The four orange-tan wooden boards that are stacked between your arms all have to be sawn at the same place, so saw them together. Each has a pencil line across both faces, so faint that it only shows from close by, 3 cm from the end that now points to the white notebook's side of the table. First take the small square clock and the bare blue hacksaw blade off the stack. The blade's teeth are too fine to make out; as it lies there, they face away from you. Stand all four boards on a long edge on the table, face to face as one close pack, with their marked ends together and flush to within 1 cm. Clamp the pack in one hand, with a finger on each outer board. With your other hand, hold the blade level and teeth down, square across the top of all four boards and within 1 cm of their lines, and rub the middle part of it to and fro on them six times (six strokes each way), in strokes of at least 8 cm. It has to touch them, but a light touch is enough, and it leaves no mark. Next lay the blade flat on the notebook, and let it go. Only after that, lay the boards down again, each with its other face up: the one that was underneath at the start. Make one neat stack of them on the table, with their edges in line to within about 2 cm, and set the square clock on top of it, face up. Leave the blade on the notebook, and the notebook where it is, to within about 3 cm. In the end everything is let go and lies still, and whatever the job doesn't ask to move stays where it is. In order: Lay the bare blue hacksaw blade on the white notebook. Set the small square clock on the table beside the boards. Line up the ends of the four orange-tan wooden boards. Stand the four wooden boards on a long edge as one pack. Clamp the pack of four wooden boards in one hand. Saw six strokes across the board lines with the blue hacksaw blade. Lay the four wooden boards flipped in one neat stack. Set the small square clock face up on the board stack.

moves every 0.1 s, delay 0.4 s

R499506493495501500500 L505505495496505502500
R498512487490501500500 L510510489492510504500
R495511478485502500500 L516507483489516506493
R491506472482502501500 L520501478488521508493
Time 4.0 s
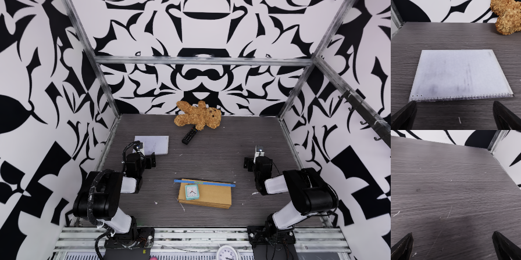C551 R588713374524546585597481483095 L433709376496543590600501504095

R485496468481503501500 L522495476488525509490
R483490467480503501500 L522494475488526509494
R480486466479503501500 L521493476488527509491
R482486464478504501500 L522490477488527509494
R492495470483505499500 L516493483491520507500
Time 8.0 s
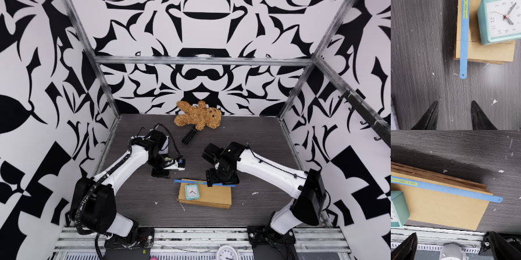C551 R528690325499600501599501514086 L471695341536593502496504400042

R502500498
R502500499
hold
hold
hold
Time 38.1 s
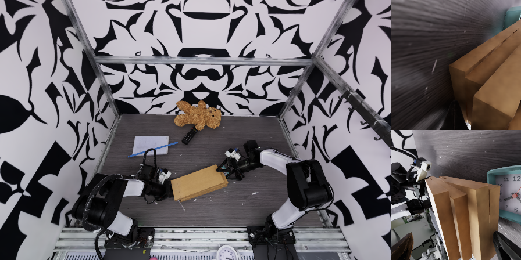C551 R533701343416552487552585503095 L480723325578562504562422507000

R479481483489494518500 L507500492498504497500
R482484482490495516500 L507500494499504498500
R483486482490495515500 L507500494499504498500
R484488482490496514500 L507500495499503498500
R485488483491496513500 L507500496500503498500
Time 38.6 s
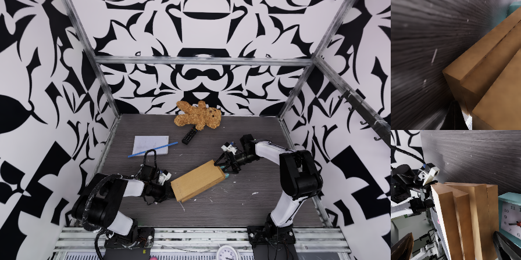C551 R531699349415549483548587509095 L480723323579561501561421509000

R485488483491497513500 L507500496500503498500
R486490484491497512500 L506500496500503498500
R487492484491497511500 L506500497500503498500
R487492483491497511500 L506500497500503498500
R487491483491497511500 L506500498500503498500
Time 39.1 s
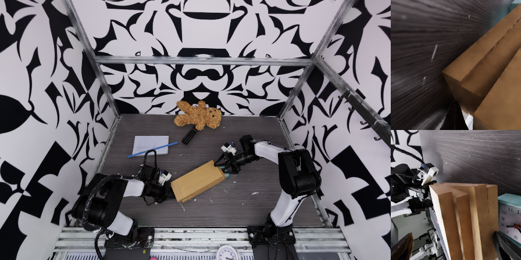C551 R531701349415549482548587509095 L480723323579561500561421510000

R488490483491497511500 L506500498500503498500
R488490483491497511500 L506500498500503498500
R488490483491497511500 L506500498500503498500
R487489483491497511500 L506500498501503498500
R487489483490497511500 L506500498501503498500
R488489483490497511500 L506500498500503498500
R488490483491497511500 L506500498500503498500
R488491484491497510500 L506500498500503498500
R490493484492497509500 L505501498501503499500
R492495485493497508500 L504501498501503499500
R497498488494498506500 L499501500502502500500
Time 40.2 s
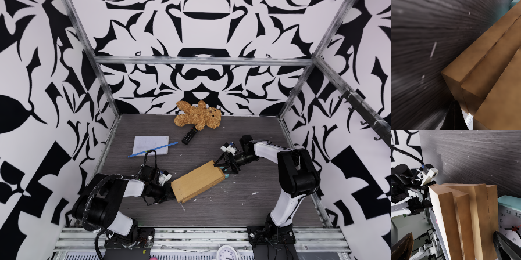C551 R531701350415549482548587510095 L480723322579561499561421510000

R502500492496498504500 L495500503503500502500
R508500497499498502500 L489499507503496504500
R515501503503499499500 L485498512502492507500
R518501506509498496500 L485500513501489511500
R521502510515497494500 L487503510498487514500
R520502508521495492500 L489505506496486516500
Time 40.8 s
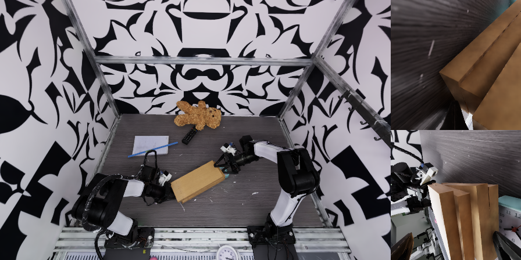C551 R531702349415549481547587512095 L480723322579561499561421508000

R520499507525493490500 L491506503495486516500
R519496505528492490500 L492507501494486517500
R518497503528492489500 L491508501494486517500
R517501500527492488500 L491507502494486517500
R516504496526493488500 L491505504495485517500
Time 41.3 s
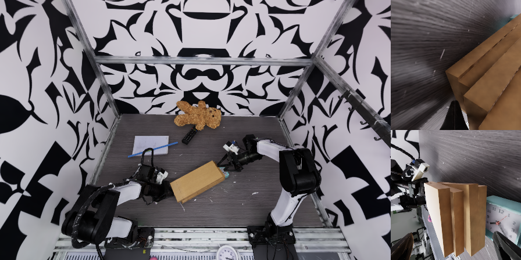C551 R535701351417553484549584524095 L477721325572569509567427513000

R513504494526492488500 L492502507496485517500
R510503493526492487500 L493499510498485517500
R509502494527491487500 L493498510498485517500
R507502493527491487500 L493498510499485517500
R507503494527491487500 L493498509499485516500
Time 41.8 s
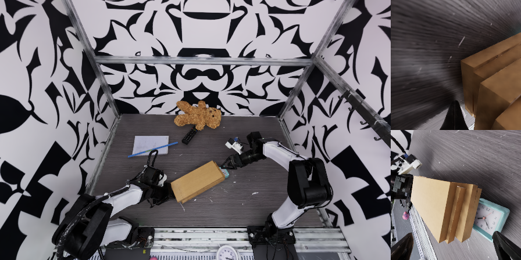C551 R540698350423564496553566553095 L476722322558581510577441525000

R508503494527492487500 L494497509500485515500
R508502496527492487500 L496496510500487513500
R508501497527493487500 L499496511501489511500
R507501499527493487500 L501498513502491508500
R507502500527494487500 L504499514502494505500
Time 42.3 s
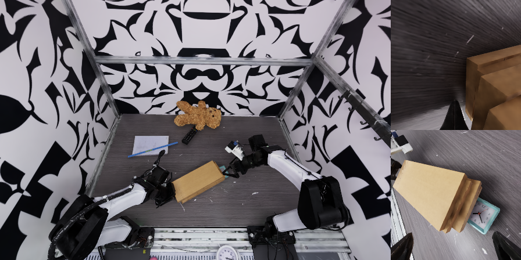C551 R541695346431572508551540576095 L477722321542590512583456536000

R507502502528496486500 L505499514503496504500
R506502504529497486500 L507498515504497502500
R504503505529499485500 L506497514504497502500
R504503507530501485500 L505497514504497501500
R503503508530502485500 L505496514505497501500
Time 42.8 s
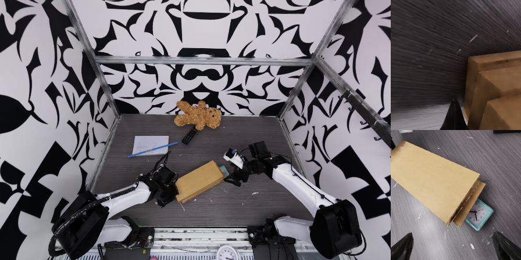C551 R541694341438576522544509590095 L477722321533594512583465542000

R503502510530503486500 L505495514505497501500
R502500511531503487500 L504495514505497500500
R502498511532503488500 L504494515505498500500
R501495511532503489500 L503495513505498500500
R500491512533504490500 L502496511504498500500
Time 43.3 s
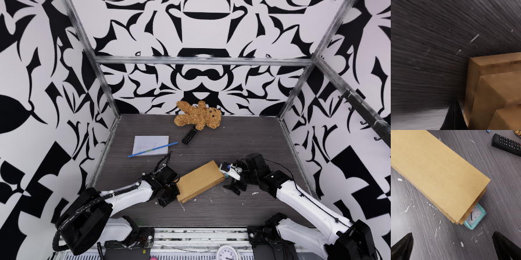C551 R540695336448575539533476591095 L478723321531594511584467543000

R497490512533504491500 L500497507503499499500
R495489512534504492500 L499499503
R491489513533503493500 L499499502
R488489514533503494500
R485490514533502495500
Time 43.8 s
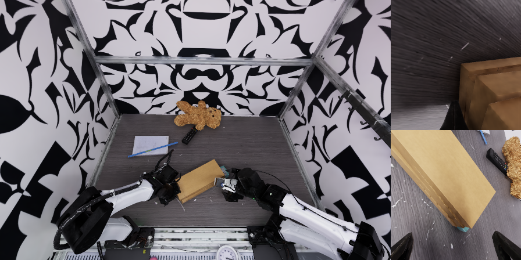C551 R537698332454569557518445581095 L479722323531594515584466543000

R484490513533502496500
R483489512532502497500
R482485511532502499500
R483486509531502499500
R485488507530501499500
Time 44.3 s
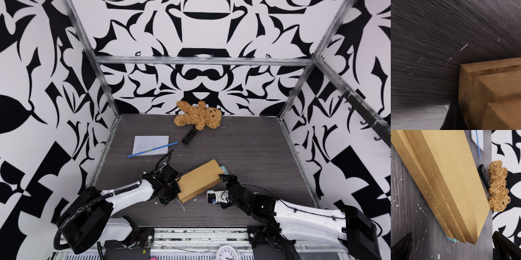C551 R530702329456556570498421561095 L479722324531594515584466543000

R491483509523504503500
R495482509519504505500 L498501498
R497481509516505506500 L498501498
R500491506514504502500 L498502497
R504493505511505502500 L498503497
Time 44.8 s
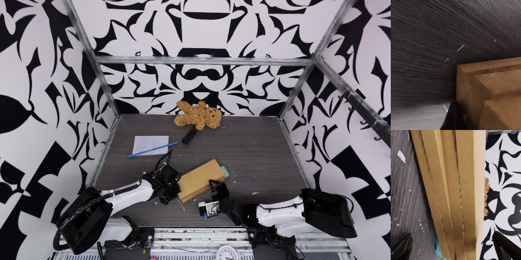C551 R522708328455542579477409535095 L479721324531594516583465542000

R506491505509505503500 L498503497
R507491506507506504500 L498502497
R509495505505506503500 L498502497
R510499505504506501500 L498502497
R510500504504506501500 L498502497
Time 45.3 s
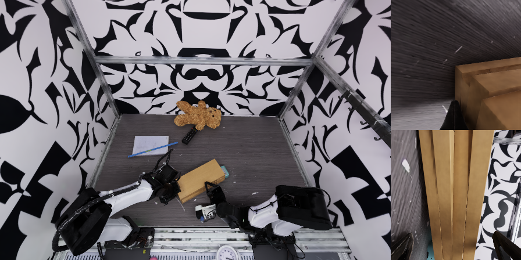C551 R518709328453534582471407523095 L479721325532593517583464542000

R510498505504506501500 L498502497
R510496506504506502500 L498502497
R510492506504507504500 L499502498
R510492506504507504500 L499502498
R510492507504507504500 L499501498
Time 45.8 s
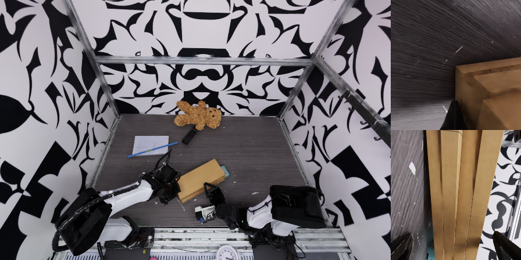C551 R518711327453534582469407521095 L479721324532593517583464542000

R510493507504507504500 L499501498
R508493506503506504500
R506494505502504503500
R503495503501503503500
R501497502
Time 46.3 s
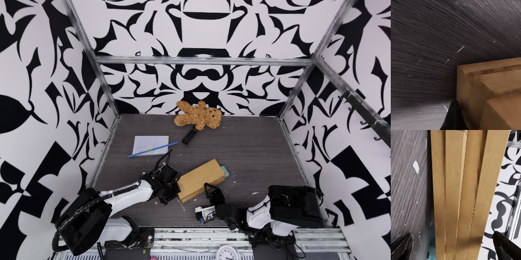C551 R518711327454534582468407520095 L479721324532593517583464542000

R500498501
hold
hold
hold
R496499501500498500500
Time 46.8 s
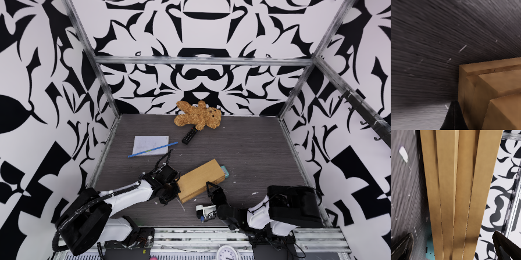C551 R520710329457530585471406519095 L479721324531594516583465542000

R492499504500497500500
R487496510501497501500
R482495516502496502500
R479493519503496503500
R478491518505496504500
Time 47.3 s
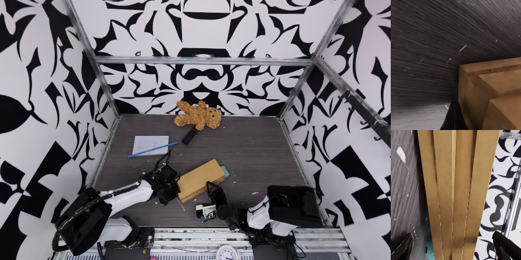C551 R520709329457530585472406519095 L479721324531594516583465542000

R480492516505496503500
R482494515505496502500
R485495512504496502500
R487496508503497501500
R489495504503497502490
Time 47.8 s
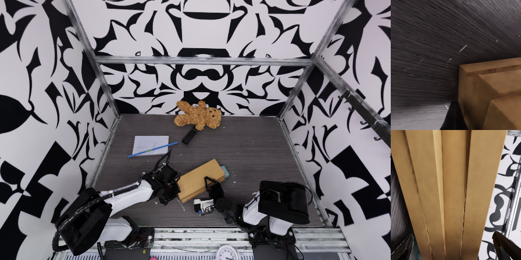C551 R518709335458528586474405518095 L479721324531594516584465542000

R490494502503497502490
R492495502503497501477
R492491501504497502482
R493489501503497503478 L496499497499500501500
R494489501503498502485 L492499493498501502500
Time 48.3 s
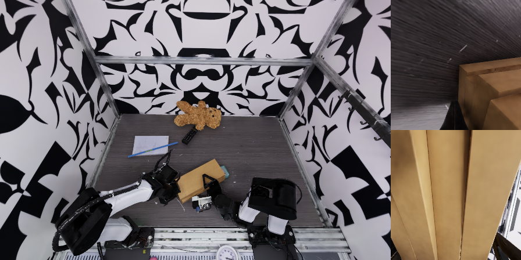C551 R516710339457525587474405515088 L479721324531594516584465542000

R495493501502497499483 L484496487498503502500
R496496500501497497485 L477493484499504502500
R496493500501498497486 L472489485501509501514
R496489500500499498486 L472489487501514502506
R495474502501500503490 L475489493502519503505
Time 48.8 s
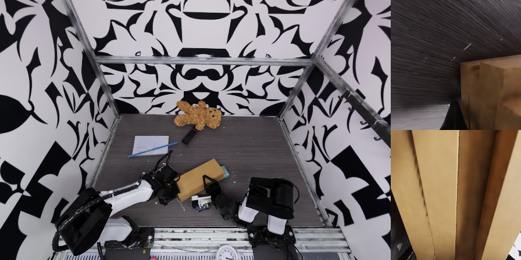C551 R515708339456522587478403514065 L478722323530594515584467543000

R493460504502502508490 L479490498503522503500
R490455505503503511490 L486489502504521502500
R488444507502505516490 L488484509507522501505
R487431509502507522490 L488481513508524501505
R487430510503507524490 L490484512506520501500
